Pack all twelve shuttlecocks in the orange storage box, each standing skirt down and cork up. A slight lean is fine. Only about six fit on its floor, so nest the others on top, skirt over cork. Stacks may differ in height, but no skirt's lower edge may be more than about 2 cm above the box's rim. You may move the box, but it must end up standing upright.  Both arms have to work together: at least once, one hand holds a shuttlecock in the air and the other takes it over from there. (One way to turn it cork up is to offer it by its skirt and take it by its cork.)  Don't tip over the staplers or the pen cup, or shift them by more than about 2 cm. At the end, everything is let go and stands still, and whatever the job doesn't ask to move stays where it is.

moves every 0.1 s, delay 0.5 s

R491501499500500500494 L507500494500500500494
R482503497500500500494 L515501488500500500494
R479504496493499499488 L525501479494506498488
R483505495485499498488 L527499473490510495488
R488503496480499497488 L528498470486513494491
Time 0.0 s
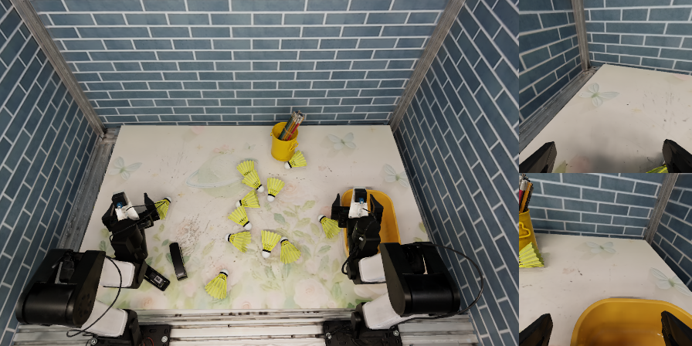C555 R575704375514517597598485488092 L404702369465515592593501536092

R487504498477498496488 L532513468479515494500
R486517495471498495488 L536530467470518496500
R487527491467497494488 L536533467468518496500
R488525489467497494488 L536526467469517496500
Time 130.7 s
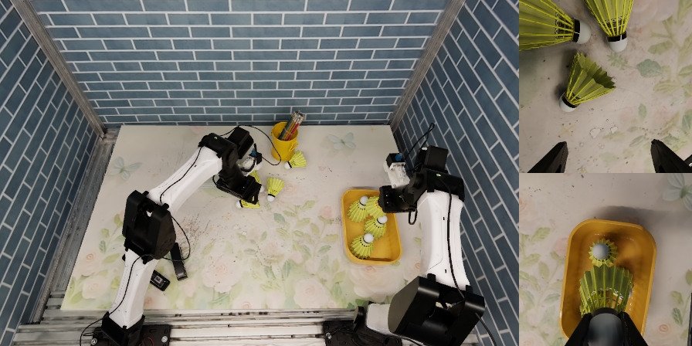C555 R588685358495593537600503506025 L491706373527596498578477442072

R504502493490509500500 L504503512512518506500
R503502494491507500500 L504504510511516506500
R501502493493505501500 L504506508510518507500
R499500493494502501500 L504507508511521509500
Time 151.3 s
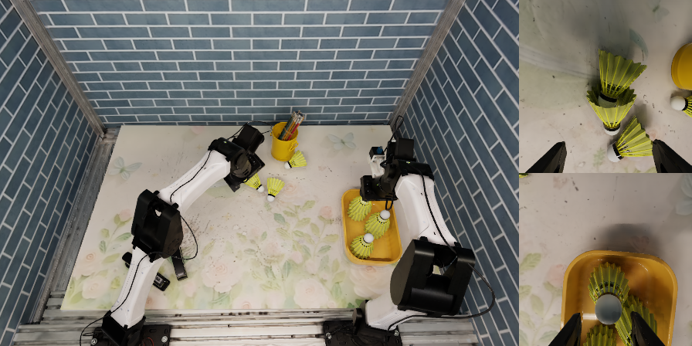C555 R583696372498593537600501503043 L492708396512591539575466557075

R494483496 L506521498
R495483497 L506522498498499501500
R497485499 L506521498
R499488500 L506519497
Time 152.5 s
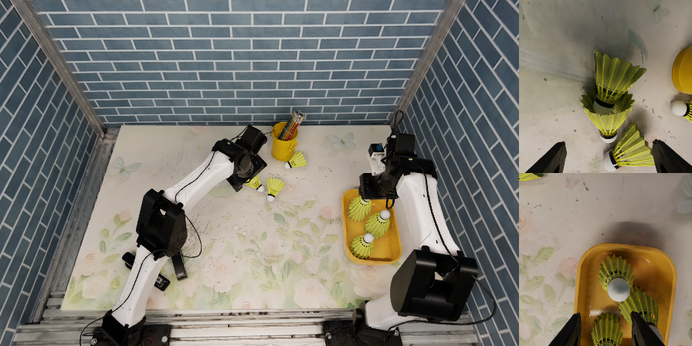C555 R580690370496593536600502504043 L493711398511591539574466558075

hold
hold
hold
hold
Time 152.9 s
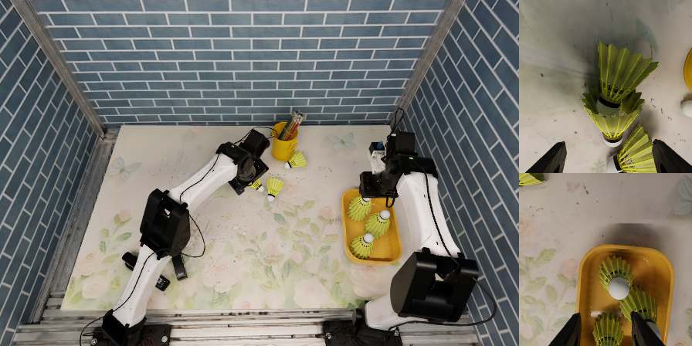C555 R580688370497593537600502503043 L494715397510592537575468558075

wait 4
R493500498 L501506507501499500500
R485501495 L503514515501498500500
R476501492503497501500 L504522518
R471504488506495502500 L505528518
R470508487509493503500 L502523513
R469508491511491504500 L501514513
R470506495513490504500 L501503512503499498500
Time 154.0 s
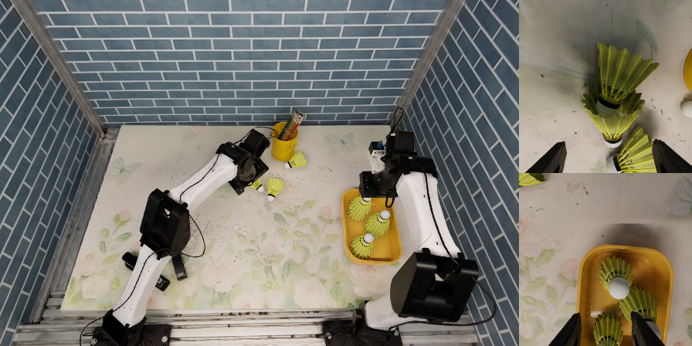C555 R579688370498593537600501503043 L495715397510592537575468558075

R469504498514489505500 L500497511503499498500
R468504499514489506500 L499496509
R468503499514488506500 L498497507
R469503500514488506500 L498497507501499499494
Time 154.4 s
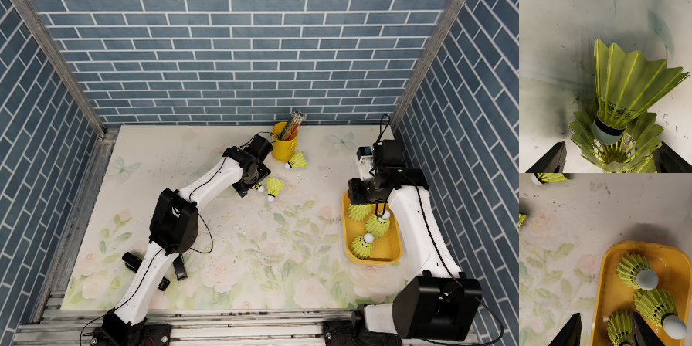C555 R570687365494590543599501510043 L496725400508593536575470559075

R470503500514488506500 L498497507501499499494
R471502500515487505500 L498498506501499499488
R472502500515487505500 L497501502500500500488
R473501500515486505500 L499503499499500500488
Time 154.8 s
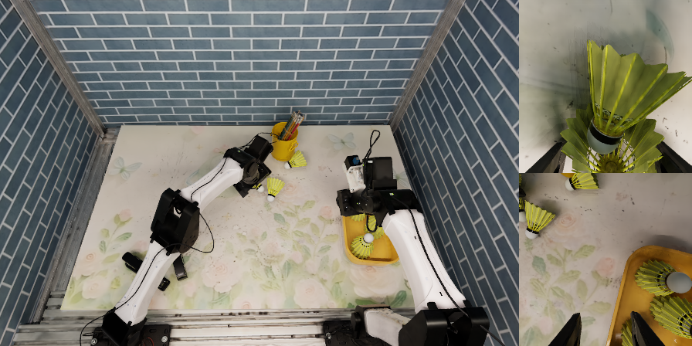C555 R561688361487584553598502521043 L497726401509592537575469559075

R474501501516486505500 L500503498499501501488
R474500501516486505500 L500503498499501500488
R475500501516485505500 L500503498499501500488
R476498503516485505500 L504502489499501501494
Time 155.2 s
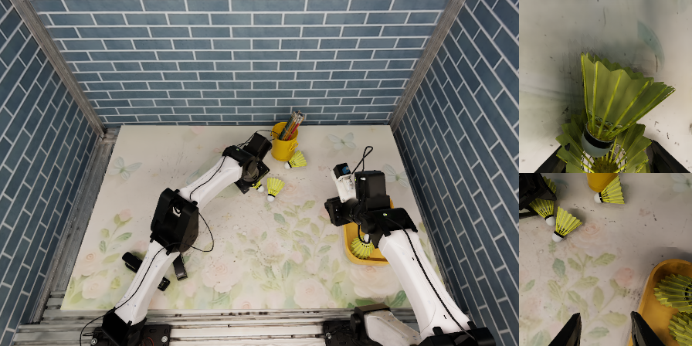C555 R552688359477576561595503532043 L496724403510592539574467559062

R476499503516485505500 L507501481499501500494
R476499504517485504500 L511493469499500501494
R477499504517484504500 L514485459498500501504
R483497504514488503500 L514484463
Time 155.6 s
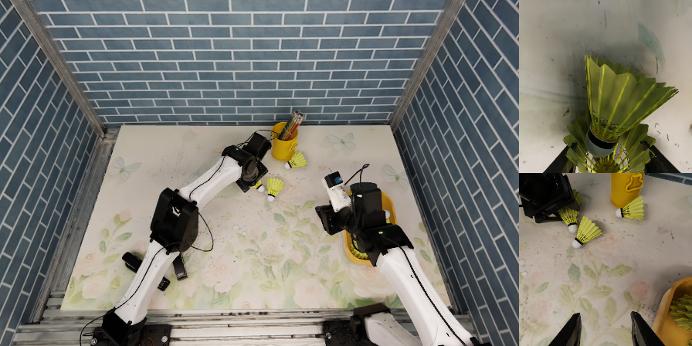C555 R546689357466566567590502544043 L496724403510592539573467559055

R485496505513488504500 L514473467494501495500
R486496505514488504500 L511460474491500489500
R488500504512489503500 L508456479490499487500
R488502504512488503500 L515451477489500482500
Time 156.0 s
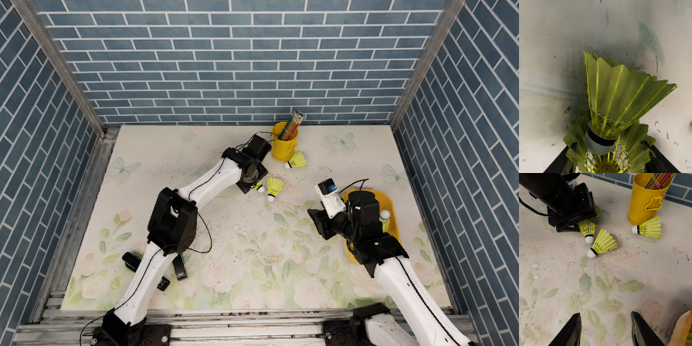C555 R540690357455556570584499554043 L497724401510591540573466559055

R490502506513488503500 L521449474487500478500
R492503506514488503500 L525451469485500476500
R492502505513488503500 L528452468484500474500
R493499503511490503500 L528454467483500473500
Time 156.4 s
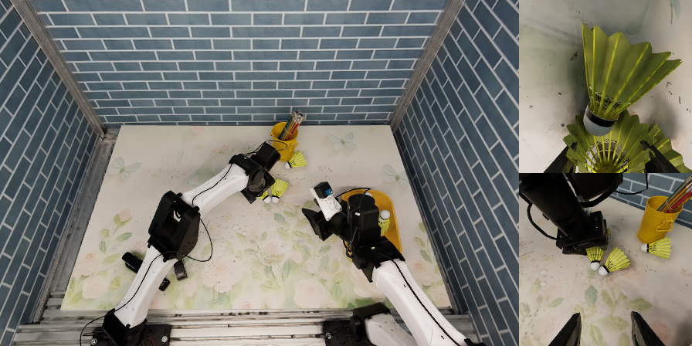C555 R536689358447547571578495562043 L502723392512593533574469560055

R495497501508493502500 L528456468483500473500
R497499499506495501500 L526459469482500473500
R498502499503497500500 L524463472484500475500
R499505498502497500500 L519466478487501479500
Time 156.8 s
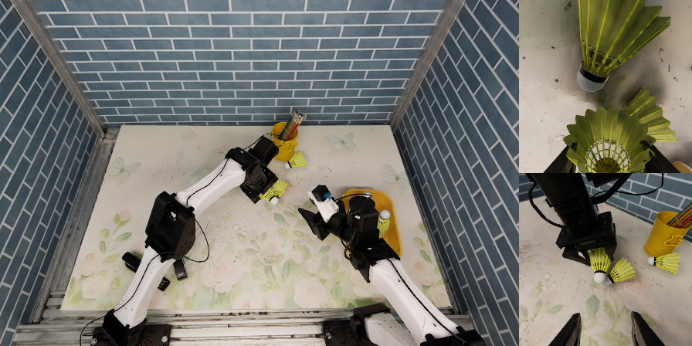C555 R533690359439539569572492568043 L507717386527594521568466565055

R500506498 L517466482490501480500
R500506499 L516464485491501481500
R500505500 L514465486492500482500
L513465488493500483500
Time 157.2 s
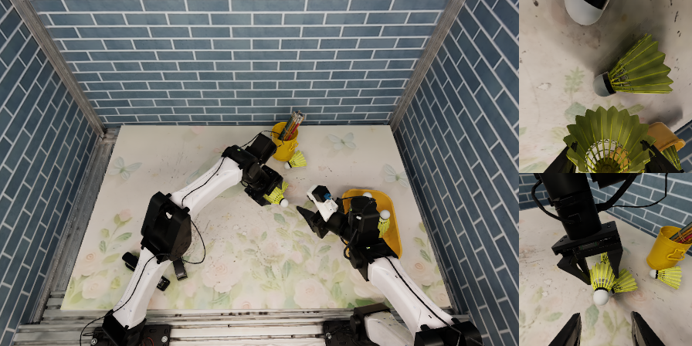C555 R532688360435533568569488571043 L515711378547588506560464572055

L510467489495500486500
L510466490496501486500
L510466490496501485500
L510466489495501485500
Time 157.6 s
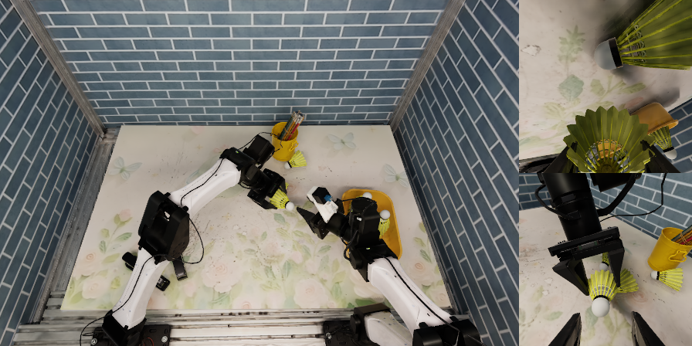C555 R532689360433532567568488573043 L519710374558581496554465576055

L508467491496501487500
L506467493498501489500
L504468494500501491500
L502470494500501492500
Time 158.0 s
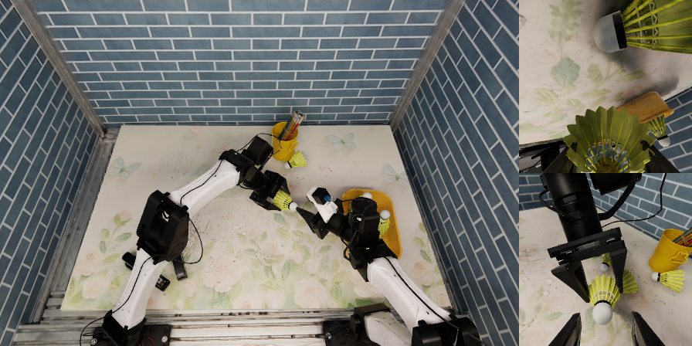C555 R532689360433531567567487573043 L521709372565575491550466579055

L502471495501501493500
L502471495501501493500
L501474496501501494500
L501483497501500496500
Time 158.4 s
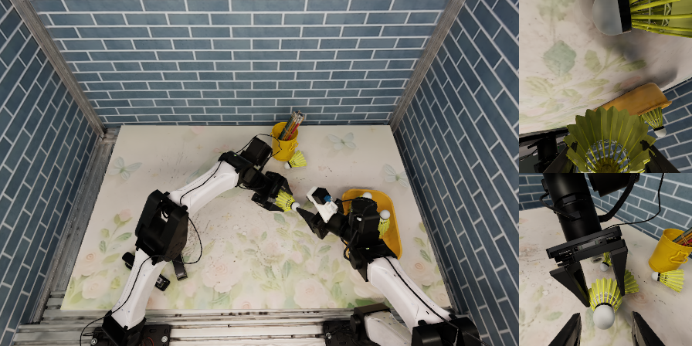C555 R532689360433531567567487573043 L523708370570571488548466581055

L500495499
L500505499
L500507500
L500506500
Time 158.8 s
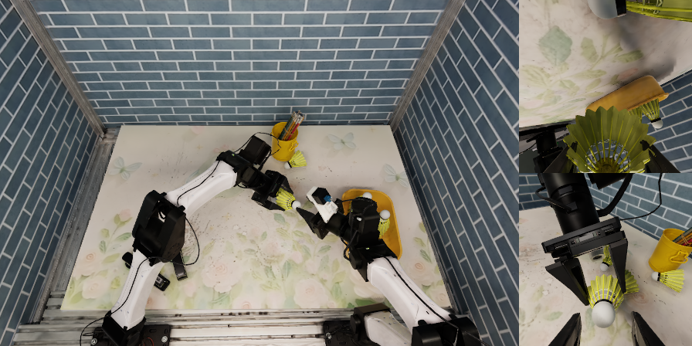C555 R532689360433531567567487573043 L523703370573568488547464581055

L500505501
L500505501
L500505500
L500505500
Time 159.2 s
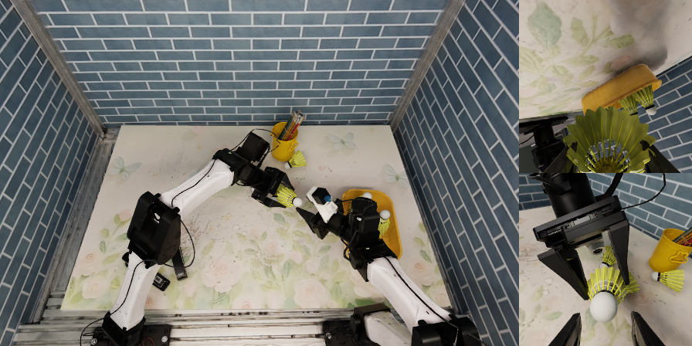C555 R532689360433531567567487573043 L523699369575565489545461580055

L500505500
L500504501
L500504501
R499504500 L500504501
R497509501 L500504501
R493510504 L500504501
R490506509 L500504501
R488499513504501501500 L500502501
R487496515505501501500
R490492514505501502500
R492489512506501502500
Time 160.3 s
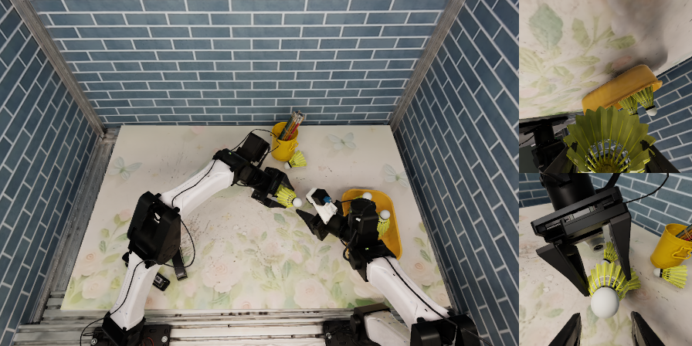C555 R532693360433534566567489573043 L523699369575565489545462580055

R494484510506501502500
R495483508506501502500
R495483507506501502500
R496484507506500502500
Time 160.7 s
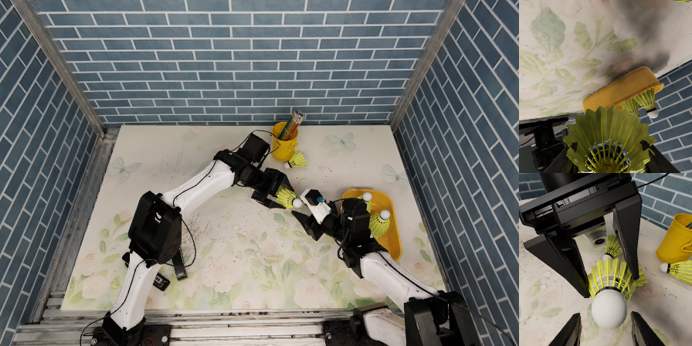C555 R529698362434536565567490574043 L523701369574566489546462581055

R496484506505500502494
R496485506505500502494
R496487506504500502488
R497489505504500501488
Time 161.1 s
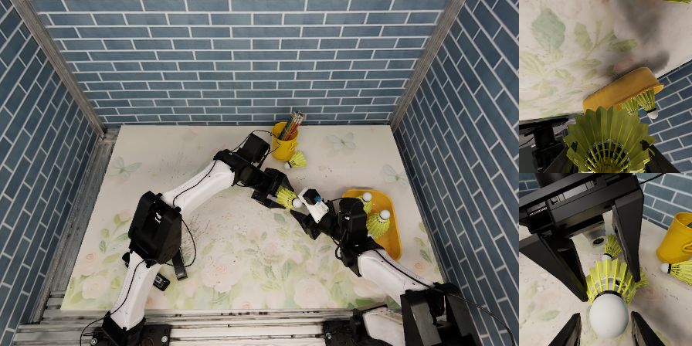C555 R528698363434536566568489573043 L523701369574566489546462581055

R499493503502500501488
R500498501501500500488
R500500500500500500488
R500500500500500500488
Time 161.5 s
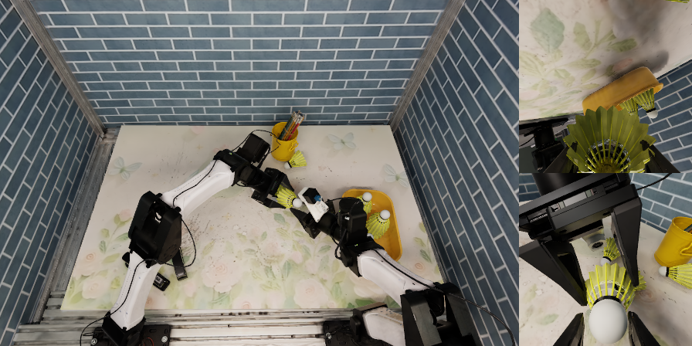C555 R528697363434534567568488573036 L523700369574566489546462581055

R500499500500500500494
R500500500500500500494
R500500500500500500494
R500500500500500500504
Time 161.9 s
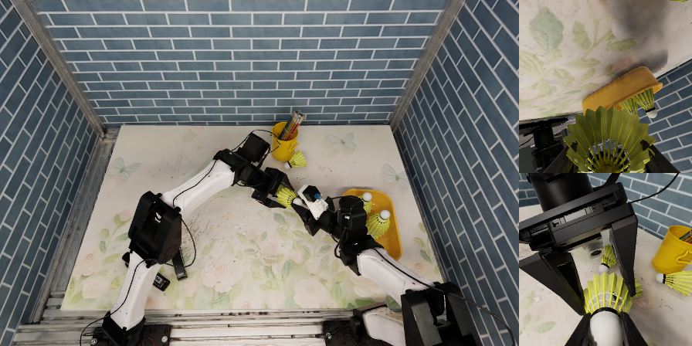C555 R527695364434532568568487572025 L524700370574566489545462581055

hold
hold
L500500499499501500534
L500500499500501500534
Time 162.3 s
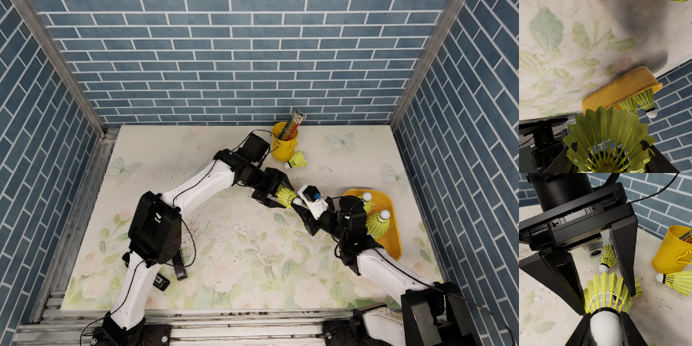C555 R527695364434532568568487572025 L524700370574566489545462581055

L500500500500501500520
hold
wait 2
R506497495 L493494501
R513494490 L486487502
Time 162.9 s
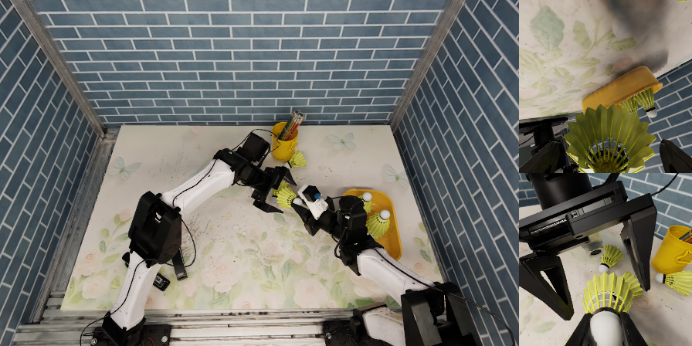C555 R527695365434532568568487572025 L523700369574566489546463581087

R524491483494504498500 L475478503502501501500
R533493477487508496500 L468468502505502503500
R536499474480510495500 L462464497511504507494
R537506474476512494500 L458462491516506510494
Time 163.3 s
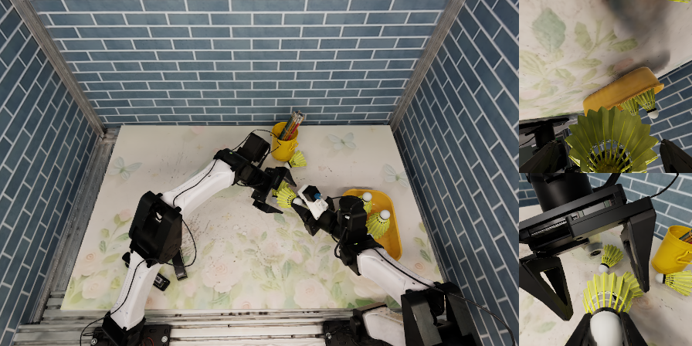C555 R527695365434532568568487572025 L523700369574566488546463580088

R538516474472513494500 L455467494520508513488
R538521472470514493500 L453477501521508516488
R538520472470515493500 L455490515520508518492
R537517472471515494500 L458496526520508519500
